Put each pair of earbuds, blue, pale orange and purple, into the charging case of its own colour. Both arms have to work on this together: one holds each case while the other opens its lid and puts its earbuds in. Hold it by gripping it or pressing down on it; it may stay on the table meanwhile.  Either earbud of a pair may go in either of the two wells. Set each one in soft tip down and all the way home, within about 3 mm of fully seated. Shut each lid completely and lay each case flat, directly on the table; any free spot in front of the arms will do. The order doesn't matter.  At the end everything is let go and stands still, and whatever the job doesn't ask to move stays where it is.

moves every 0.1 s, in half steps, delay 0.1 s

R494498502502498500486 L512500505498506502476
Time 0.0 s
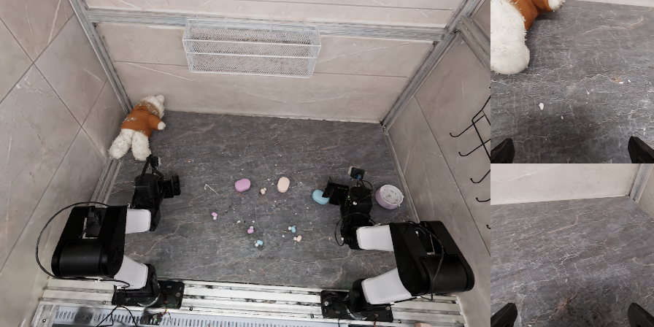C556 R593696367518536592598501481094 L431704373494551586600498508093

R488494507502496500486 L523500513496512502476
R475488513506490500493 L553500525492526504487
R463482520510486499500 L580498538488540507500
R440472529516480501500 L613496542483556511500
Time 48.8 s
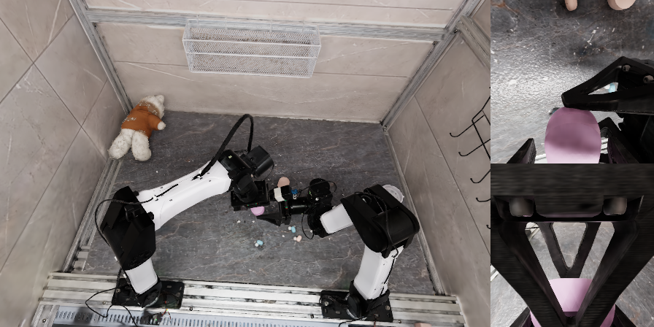C556 R514687336400506496496499600059 L515684335532595502595468506059

hold
hold
hold
L500498500500500500476
L500498500500502500476
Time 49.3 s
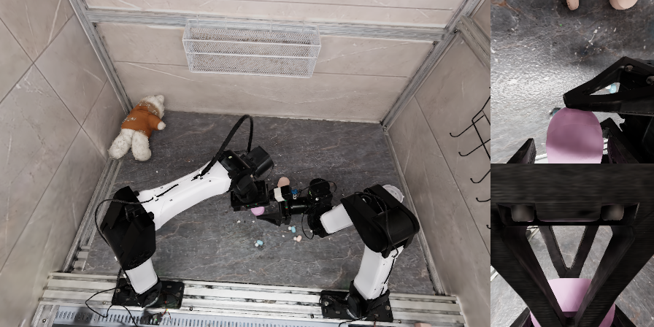C556 R514687336400506496496499600059 L515685335531595502595469506059

L500498500500500500487
L498500500500500500495
L498500500500500500495
L498500500500500500495
L498500500500500500505
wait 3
R502500500500500500522
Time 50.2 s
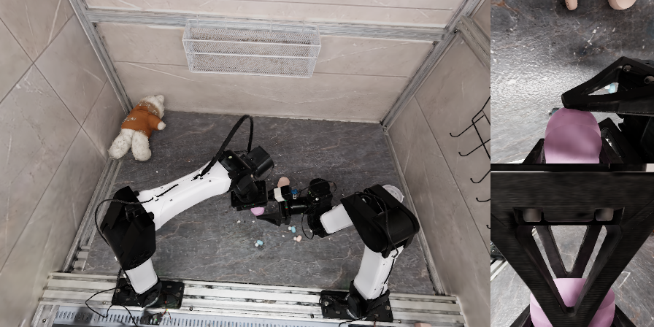C556 R514687336400506496496499600059 L515684335532595502595468506041

R502500500500500500522
R500500500500500500515
R500502500 L502496502
L502496502
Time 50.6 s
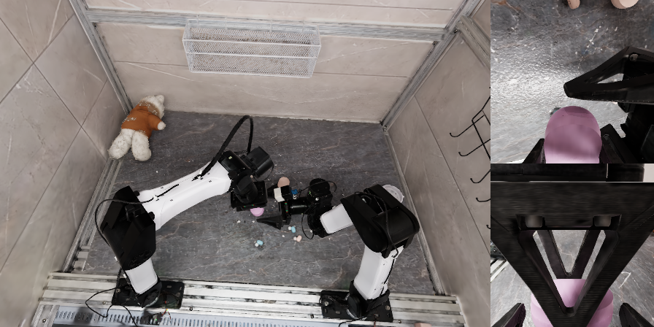C556 R514687335400506496495498600080 L514685335531595501595469506041

L502496500
R504502500 L502496500
R506502502 L502496500
R510502501 L500498502
R514502501 L498498502
R520502501 L480512509498494506500
R526502501 L465526514497488512500
R532500498 L433550522495478522500
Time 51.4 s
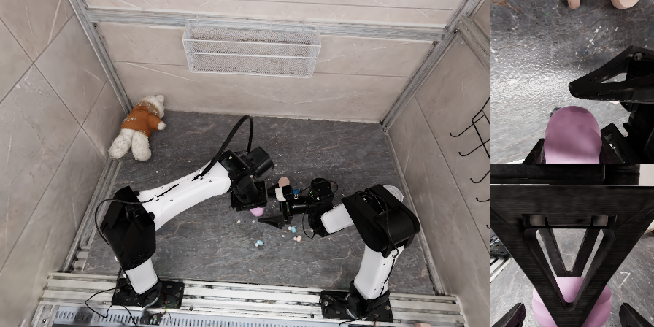C556 R516687336400505495495498600080 L514685335531595502595469507041

R536500496 L405572527492470531500
R536490494 L393578526492468535500
R534484492 L395574524492468535500
R523482489496500500500 L405570515494470532500
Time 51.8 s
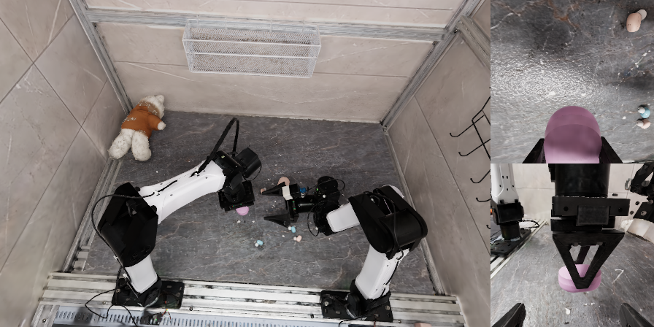C556 R520685337400505496496496600080 L501694339518598502596482520041

R513486487494498500500 L412568509494474530500
R507508490492498498500 L428568504495478524500
R506520494492500498500 L442568505497482520500
R506526496492500496500 L464564506499488514500
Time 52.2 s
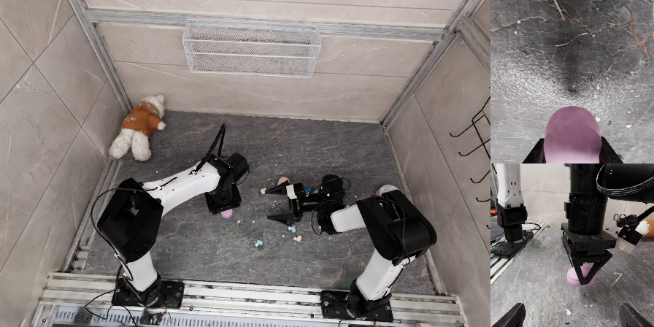C556 R522682336400504495495495600080 L489704340504600499595496532041

R506530496492502496500 L480560507500492508500
R506534496490502497500 L490548507500496504500
R506534496490502497500 L492538504
R506528498492502496500 L492524504
